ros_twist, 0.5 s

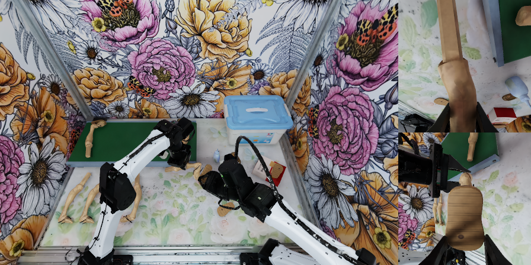R 229 -74 231, 52 59 -62, -9 -68 -73, 43. L 353 10 139, -2 -21 -98, 93 -36 6, 29. Camera -104 -49 901, 65 -1 -76, -1 -100 0

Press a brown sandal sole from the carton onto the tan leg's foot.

right_twist: {linear: {x: 0.014, y: -0.007, z: -0.001}, angular: {x: 0.00, y: 0.02, z: -0.03}}
right_gripper: {position: 0.040}
left_twist: {linear: {x: 0.000, y: 0.000, z: 0.000}, angular: {x: 0.00, y: 0.00, z: 0.00}}
left_gripper: {position: 0.000}
